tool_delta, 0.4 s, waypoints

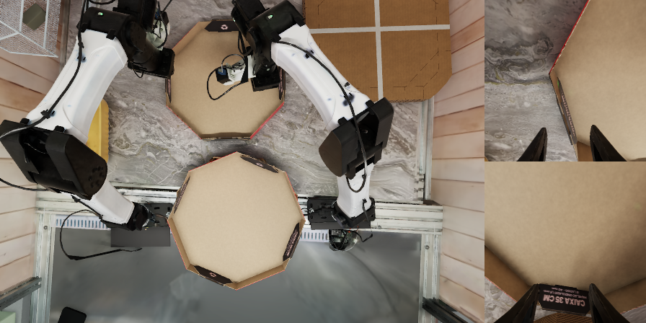R 44 661 241, -5 100 -2, -21 1 98, 53. L -220 656 267, 3 99 12, 98 0 -22, 43. Camera 739, 0 100 2, 100 0 0

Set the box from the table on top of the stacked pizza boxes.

R492391502506515452491 L592513520492519542501
